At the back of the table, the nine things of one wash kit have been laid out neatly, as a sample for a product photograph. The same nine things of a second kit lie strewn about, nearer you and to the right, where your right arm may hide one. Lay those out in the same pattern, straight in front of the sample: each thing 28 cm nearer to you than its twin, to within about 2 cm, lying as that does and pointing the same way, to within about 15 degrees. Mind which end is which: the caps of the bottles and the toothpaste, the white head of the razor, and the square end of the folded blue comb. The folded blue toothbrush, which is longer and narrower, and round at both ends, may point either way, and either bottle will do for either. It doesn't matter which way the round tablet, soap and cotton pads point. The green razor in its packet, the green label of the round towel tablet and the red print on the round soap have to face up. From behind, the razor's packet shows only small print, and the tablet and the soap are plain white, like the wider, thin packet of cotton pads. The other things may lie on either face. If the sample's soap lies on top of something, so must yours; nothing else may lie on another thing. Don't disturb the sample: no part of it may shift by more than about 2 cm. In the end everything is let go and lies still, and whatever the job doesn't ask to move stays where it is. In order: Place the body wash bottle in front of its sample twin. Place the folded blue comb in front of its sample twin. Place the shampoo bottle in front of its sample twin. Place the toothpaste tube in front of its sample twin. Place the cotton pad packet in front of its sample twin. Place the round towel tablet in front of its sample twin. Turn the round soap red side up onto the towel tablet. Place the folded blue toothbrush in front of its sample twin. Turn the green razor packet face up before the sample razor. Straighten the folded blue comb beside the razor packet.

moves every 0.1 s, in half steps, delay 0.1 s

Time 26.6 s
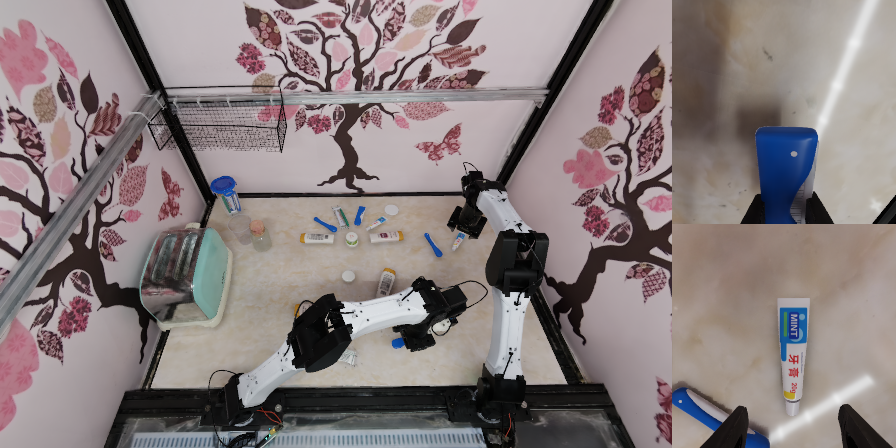C550 R607701409511598517582500442054 L549706321500600500526500403024

L499472496
L501476497
L504478499
L504478500
L504484500
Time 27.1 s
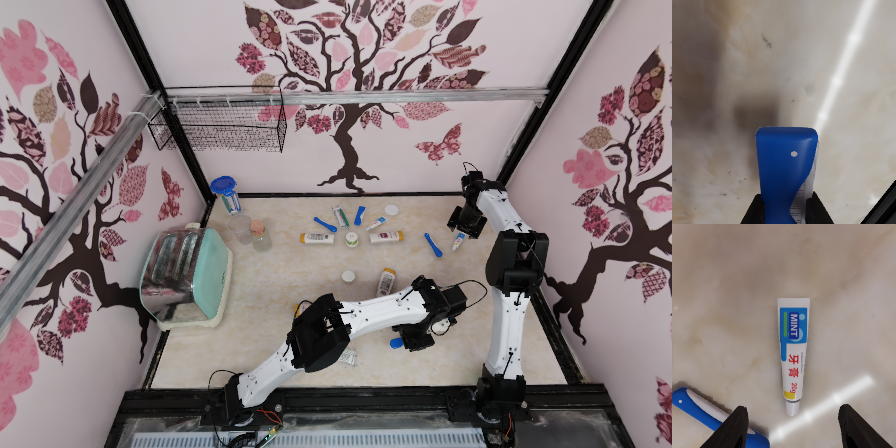C550 R607701409511598517582500442054 L548704320499600499526500403024

L504492499
hold
L502504499
L502504499
L502504499
L502504499
L502504499
L502504499
L502504499
L501504502
L501504502
L496504508501496502490
L494504513499492503490
L479504546499474503490
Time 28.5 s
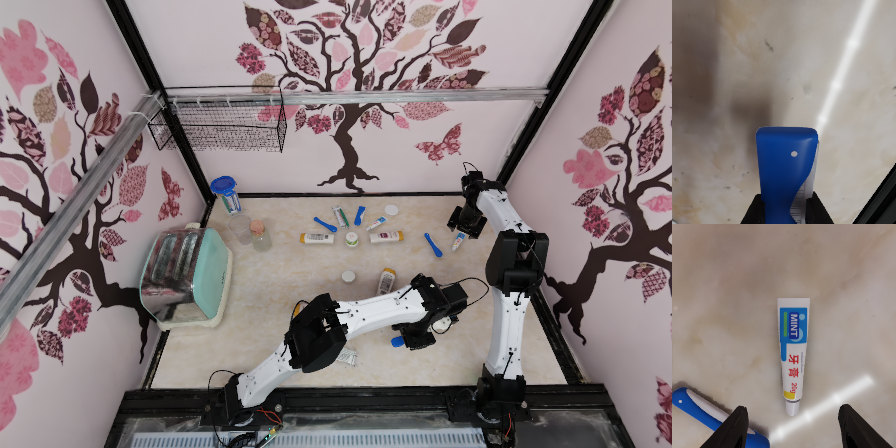C550 R607701409511598517582500442054 L548702320501600500526500403024

L461504578499456503490
L439508616497434503490
L425508637497418503490
L422508642497412503490
L425508638497410503490
